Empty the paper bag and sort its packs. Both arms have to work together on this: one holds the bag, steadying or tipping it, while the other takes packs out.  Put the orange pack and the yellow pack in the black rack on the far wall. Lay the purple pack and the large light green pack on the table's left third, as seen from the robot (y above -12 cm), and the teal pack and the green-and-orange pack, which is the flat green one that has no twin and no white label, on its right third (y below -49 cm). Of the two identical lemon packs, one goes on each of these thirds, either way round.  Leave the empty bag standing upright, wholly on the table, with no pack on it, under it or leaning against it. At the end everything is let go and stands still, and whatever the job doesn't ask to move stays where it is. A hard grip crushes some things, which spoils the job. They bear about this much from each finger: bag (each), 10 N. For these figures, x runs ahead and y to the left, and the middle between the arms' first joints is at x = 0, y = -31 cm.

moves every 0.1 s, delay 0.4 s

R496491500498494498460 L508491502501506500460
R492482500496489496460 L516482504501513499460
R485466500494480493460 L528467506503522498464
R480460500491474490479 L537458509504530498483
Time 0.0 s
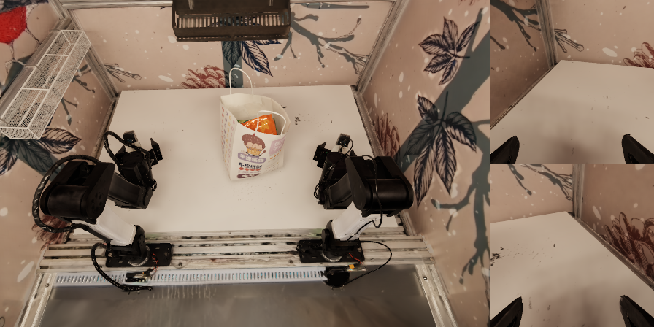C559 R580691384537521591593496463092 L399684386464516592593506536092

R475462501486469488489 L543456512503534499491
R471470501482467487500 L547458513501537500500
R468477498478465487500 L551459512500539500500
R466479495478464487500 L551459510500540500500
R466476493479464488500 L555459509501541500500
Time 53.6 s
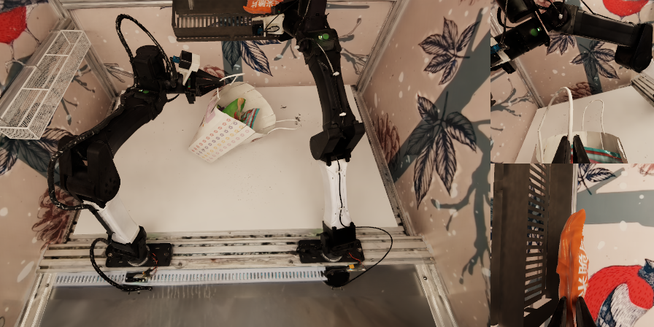C559 R517607451454519587490402517011 L482622392600502503502529404005

R499510506 L503515507494498501500
R499510506 L503515507494498501500
R499511506 L503515507494498501500
R499512505 L503515506494499501500
R499509503 L503515505494499501500
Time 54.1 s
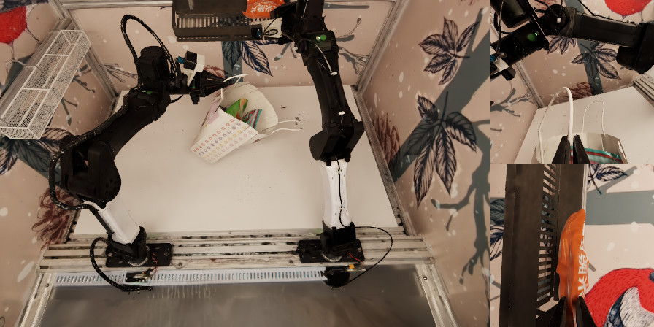C559 R516609452454521586489402518011 L483622392600502504503529404005

R500506502 L502514504495500502500
R500504501 L501514504495500502500
R500502501 L500514504495500502500
L500514504496500502500
L500513504495500502500
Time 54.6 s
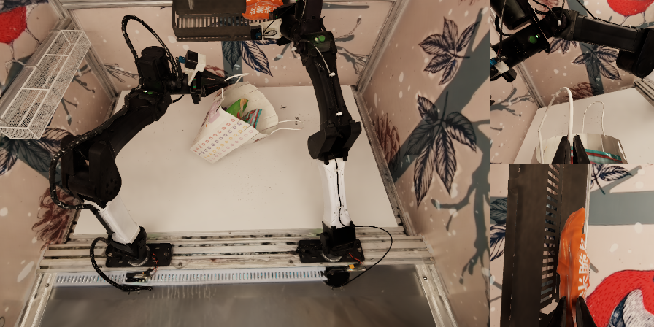C559 R516611453454522586489402519011 L484622392600502505504528404005

L500513504495499502500
L500512503496499502500
L499511503496499502500
L499511503496499502500
R501503499498501501500 L499507503496499502500
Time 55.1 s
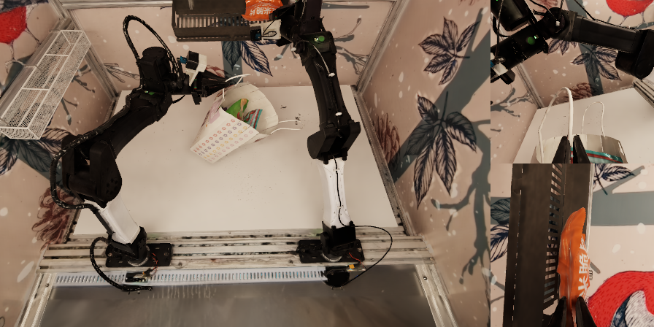C559 R516612453454523586488403520011 L485622392600501504504528404005

R501506497495501501500 L499504502496499502500
R502508496493501501500 L499500502496499502500
R502508495492501501500 L499496501496499501500
R501504495494500501500 L500494501496499501500
R500499496497500501500 L499493500496499501500
R499499497497499501500 L499493500496499501500
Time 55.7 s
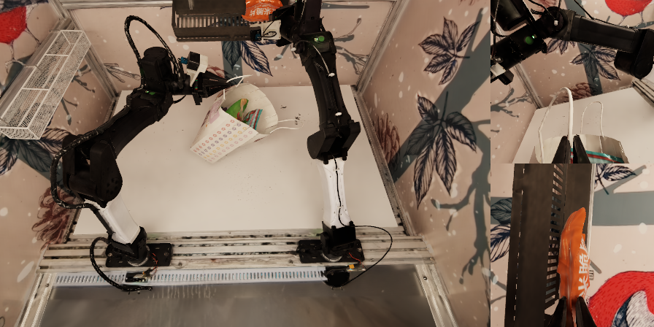C559 R516612453455524586488403521011 L485623392600502504503528404005

R499500497497499501500 L499493500497499500500
R498500497497499501500 L499493499
R498499497497499501500 L499493499
R498499497 L499493499
R499499497 L499493499
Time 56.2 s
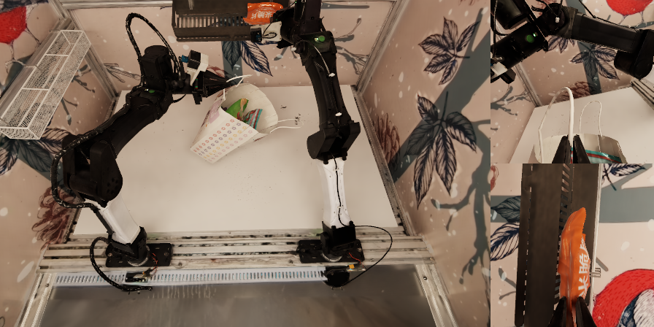C559 R517614452456527586488404525011 L485623392600503504503526403005

R499499498 L499493499
R499499498 L499493499
R499499498 L500493498
R499499498 L499494498
R499499498 L500494498
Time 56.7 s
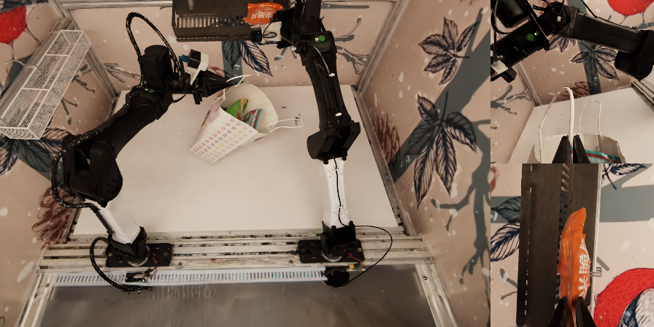C559 R517614452456528586489404526011 L485623393600503504503524403005

R499499499 L500494498
R499499499 L500494498
R499499499 L500494498
R499499499 L500494498
L500495498
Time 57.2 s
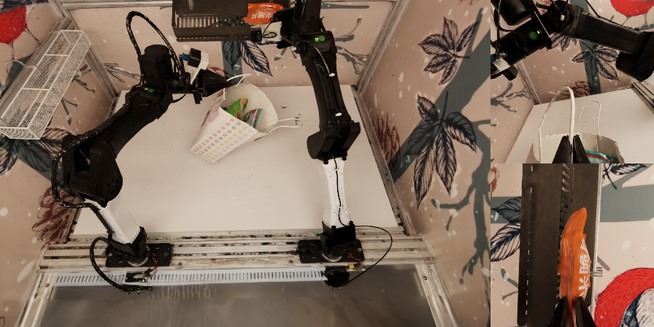C559 R517614452456528585490404526011 L485622393600504505504522403005

L500495498
L500495498
L500495498
L500495498
L499496498
L499496498
L500496498
L500496498
L500496498
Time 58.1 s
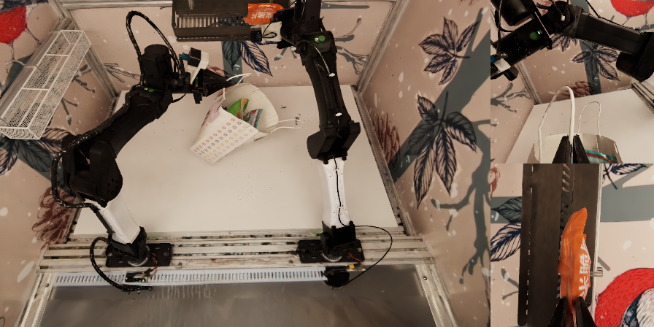C559 R517614452456528585490404526011 L485622393600504505504522403005

R500501499500500500540 L499496498
R500503498500500500540 L499496498
R505501491502500500536 L500497498
R511497484504501501515 L500497498
R520485471508502501507 L500497499
R524477469511502502500 L499497499
R527475468512503504500 L500497499
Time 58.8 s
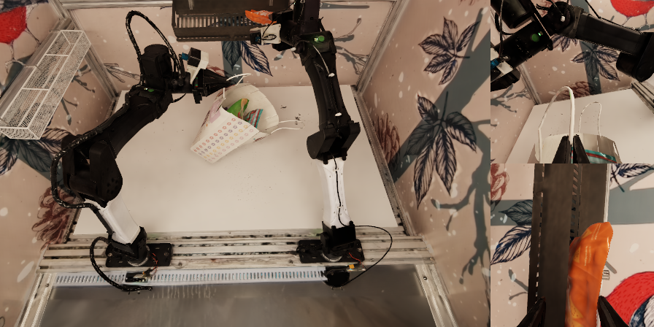C559 R516618451455533583488406531053 L485622393600504505504522403005

R530476464510504505500 L500497498
R527479468500508514500 L500497499
R520486472490511523500 L500497499
R515497476481513530500 L500497499
R513515476472514534500 L500497499
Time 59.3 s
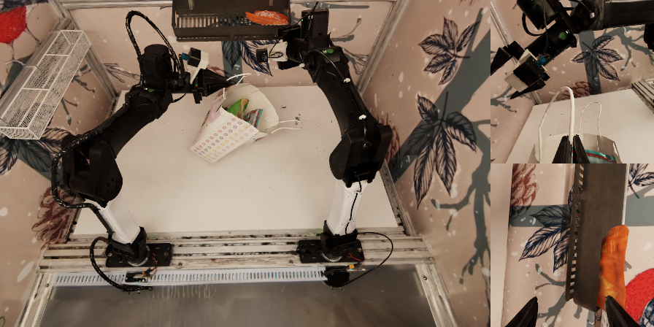C559 R521623434454539580487408537064 L485622393600504505504522403005

R514523476467514535500 L500497499
R513524475465515536500 L500497499
R512522473465515536500 L500498499
R511521471465515537500 L500498499
R508521471465516536500 L499498499
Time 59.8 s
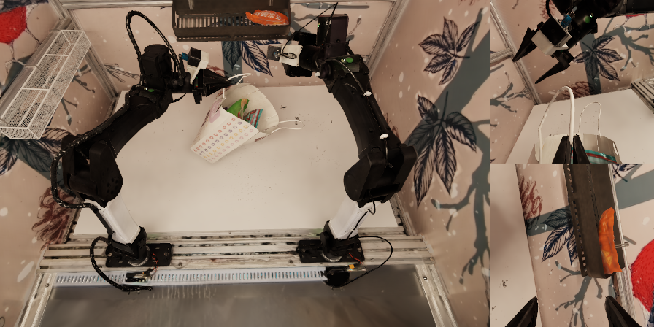C559 R527620420452541578515417553064 L485622393600504505504523403005

R505522473465518535500
R497523477465523531500
R493524480465527528500
R491525483465531525500
R490526484466534523500
